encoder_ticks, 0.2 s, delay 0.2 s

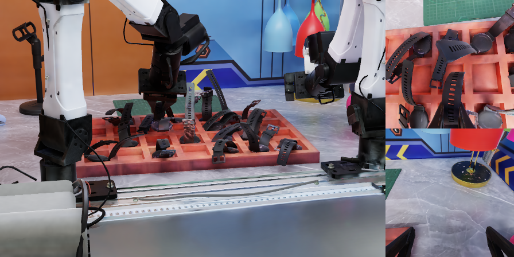R joints 4 89 19 46 11 3, 374 -317 82, 91 -15 -40, -14 -99 4, 96. L joints -53 92 57 -33 -27 -41, 271 81 89, 56 3 -83, -8 -99 -9, 19. Camera -1071 299 471, 93 -21 -30, -22 -98 0
2088,3060,2266,2570,2173,2079,96,1448,3090,2694,1670,1740,1579,19

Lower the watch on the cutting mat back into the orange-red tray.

2088,3060,2266,2570,2173,2079,96,1457,3101,2679,1707,1733,1595,14
